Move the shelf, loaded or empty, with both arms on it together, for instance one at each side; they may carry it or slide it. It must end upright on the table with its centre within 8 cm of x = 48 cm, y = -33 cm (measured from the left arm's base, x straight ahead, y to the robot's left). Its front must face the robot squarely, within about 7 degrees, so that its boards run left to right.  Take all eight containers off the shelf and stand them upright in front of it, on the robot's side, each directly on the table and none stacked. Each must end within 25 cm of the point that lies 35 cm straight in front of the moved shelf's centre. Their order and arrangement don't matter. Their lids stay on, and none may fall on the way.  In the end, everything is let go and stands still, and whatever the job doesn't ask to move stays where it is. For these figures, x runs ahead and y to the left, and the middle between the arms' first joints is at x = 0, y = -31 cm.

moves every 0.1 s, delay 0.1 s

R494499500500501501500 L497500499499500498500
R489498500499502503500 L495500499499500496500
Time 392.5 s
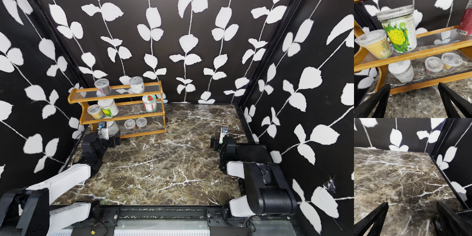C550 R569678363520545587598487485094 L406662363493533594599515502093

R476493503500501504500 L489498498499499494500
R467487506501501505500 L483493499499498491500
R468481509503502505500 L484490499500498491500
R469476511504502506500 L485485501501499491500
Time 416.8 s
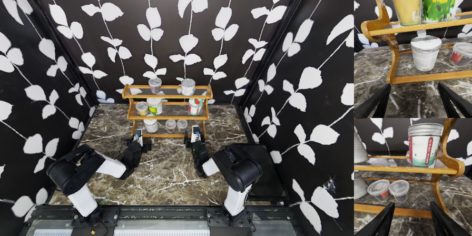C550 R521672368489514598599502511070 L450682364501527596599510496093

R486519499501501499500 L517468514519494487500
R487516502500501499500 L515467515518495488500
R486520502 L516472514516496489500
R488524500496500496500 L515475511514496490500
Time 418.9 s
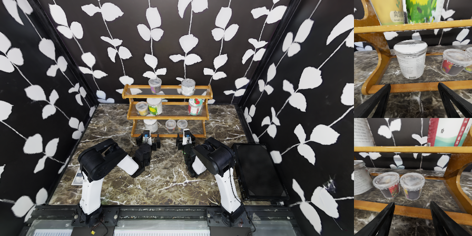C550 R512681372486512598599501514070 L459681370501516599600504498093

R500506499 L499492502503499498500
L499495501
L499497500
hold
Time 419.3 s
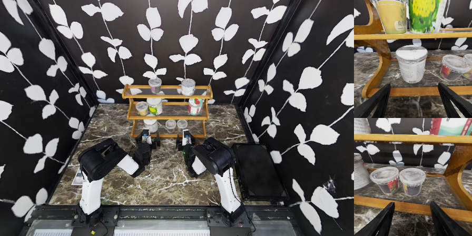C550 R512683371487516598599499514070 L459679371501512599600501499093

hold
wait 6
R499499503 L500501504
R499500506500500500500 L500502507
R498501513 L500503516499501501500
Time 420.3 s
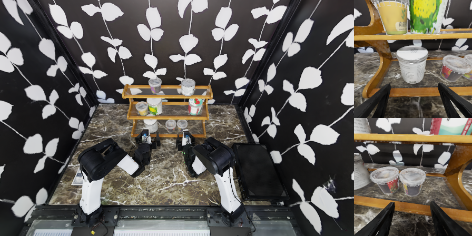C550 R511683372487516598599499514070 L459678371500512599600501500093

R499503519499500499500 L500505523
R500505523 L501509527497502502500
R501507524497500498500 L503514527496503502500
R500507522497500498500 L505515525496504503500
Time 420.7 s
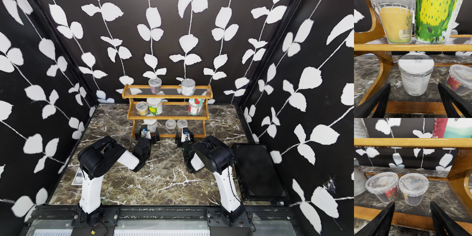C550 R510682379487513598599501513070 L457676380498509600600499502093

R499508519497499497500 L506515523496504503500
R500508514497499497500 L506514517496504502500
R500508511497500497500 L505513514496503502500
R501507509497500498500 L505513511496503502500
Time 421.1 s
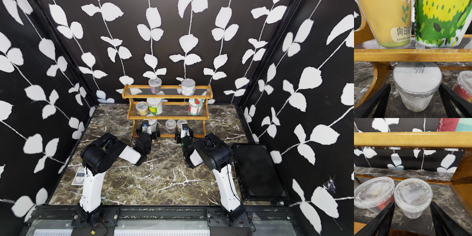C550 R510683384486514598599500514070 L457676387498510599600500502093

R501506509497500498500 L505513511497503502500
R502505509 L504513510497503502500
R502505508 L504513509497503502500
R502505508498501499500 L503511509497502501500
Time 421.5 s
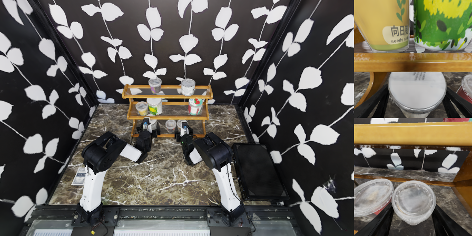C550 R509683387486515598599500514070 L457677390498510599600500502093

R502504508 L503510509498502501500
R503504506 L504510507498502501500
R503503504 L504512504497502501500
R502503502 L504512502497502501500
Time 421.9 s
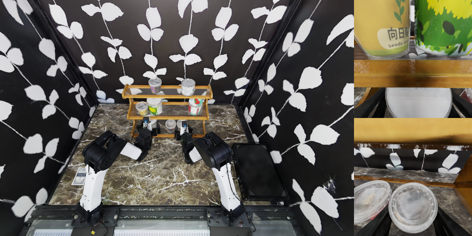C550 R509683389487515598599500514070 L457676392498510599600500502093

R502503502 L504512501497502501500
R502503502 L504511501498502501500
R502503502 L504511501498502501500
R502502501 L503509501498502501500
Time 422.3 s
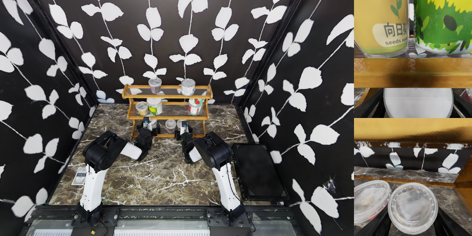C550 R509683389487516598599500514070 L457678392498511599600501502093

R502502501 L502505500
R501502500
hold
hold
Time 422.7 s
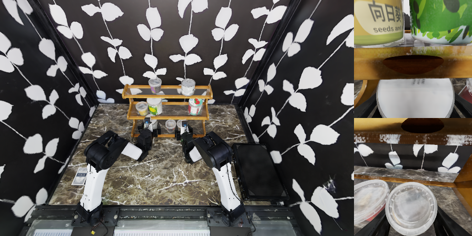C550 R509684389487517598599499513070 L458679392500512599600501500093

hold
hold
R500500500501500500473 L500500500500500500474
R500499500501500500473 L500500500500500500474
R500499500501500500485 L500500500500500500486
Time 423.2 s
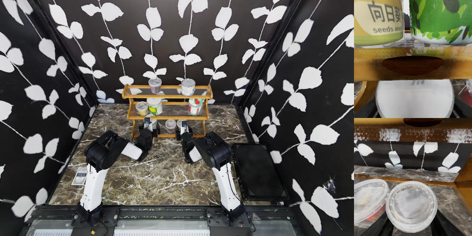C550 R509684389487517598599499513059 L458679392500512599600501500082

R500499500501500500485 L500500500500500500486
R500499500501500500485 L500500500500500500486
R500494499 L500496499
R500489499499500499490 L500491499499500500490
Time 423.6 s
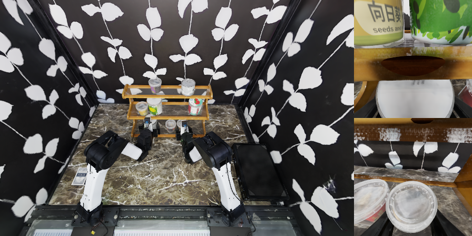C550 R509684389487516598599500513059 L458679392500512599600501500082

R500482498500500499490 L500485498
R500474498 L500478498500500500490
R500475498 L500479498
R500477498 L500479498
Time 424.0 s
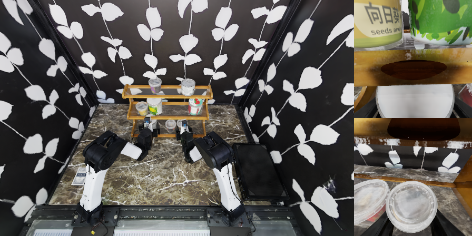C550 R509682389487518598599498513059 L458679392500515599600503500082

R500484497 L500480499503500498490
R500488497 L500480499503500498490
R500487497 L500480499504500497490
R500486498 L500479499504500497490
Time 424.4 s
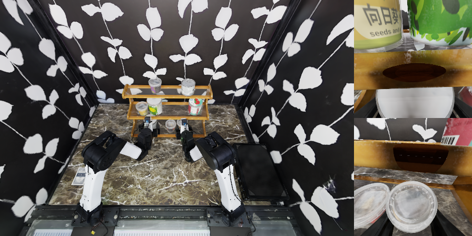C550 R509681389487518597599498513059 L458679392500516599600503500082

R500487498503500502490 L500480499504500497490
R500490499 L500482499504500497490
R500495499 L500489499503500498490
R500497500 L500496499
